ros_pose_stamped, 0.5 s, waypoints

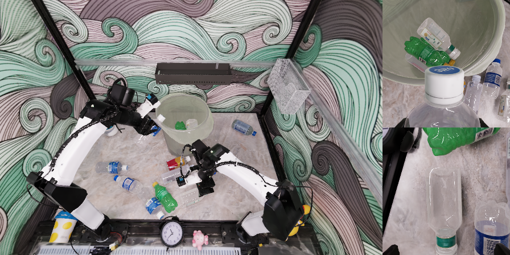R 164 -96 138, -12 29 -95, 94 34 -1, 85. L 347 89 336, 41 -54 -74, -76 -65 5, 61. Camera -127 -71 879, 64 0 -76, 1 -100 0
right_pose: {position: {x: 0.1636, y: -0.0964, z: 0.1375}, orientation: {x: -0.567, y: -0.809, z: -0.087, w: 0.132}}
right_gripper: {position: 0.0850}
left_pose: {position: {x: 0.3469, y: 0.0891, z: 0.3361}, orientation: {x: 0.850, y: -0.383, z: 0.318, w: 0.174}}
left_gripper: {position: 0.0612}

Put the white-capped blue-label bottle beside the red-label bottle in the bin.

right_pose: {position: {x: 0.1578, y: -0.0981, z: 0.1392}, orientation: {x: -0.559, y: -0.813, z: -0.090, w: 0.134}}
left_pose: {position: {x: 0.3478, y: 0.0856, z: 0.3535}, orientation: {x: 0.836, y: -0.386, z: 0.346, w: 0.181}}
left_gripper: {position: 0.0544}
